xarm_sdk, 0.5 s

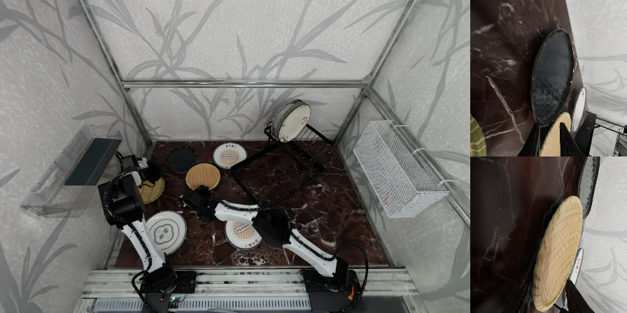R 384 214 37, 84 18 -51, 50 11 86, 35. L 495 418 72, 73 -42 -54, 41 -37 83, 19. Camera -115 58 897, 64 0 -77, -1 -100 0
right.set_servo_cartesian([383.5, 214.4, 37.2, 120.7, 0.3, 102.0])
right.set_gripper_position(317)
left.set_servo_cartesian([495.2, 417.8, 72.1, 123.1, -5.3, 56.4])
left.set_gripper_position(169)

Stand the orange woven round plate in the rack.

right.set_servo_cartesian([396.9, 212.2, 26.7, 121.3, 1.6, 101.5])
right.set_gripper_position(321)
left.set_servo_cartesian([495.3, 417.7, 72.0, 123.2, -5.3, 56.4])
left.set_gripper_position(165)
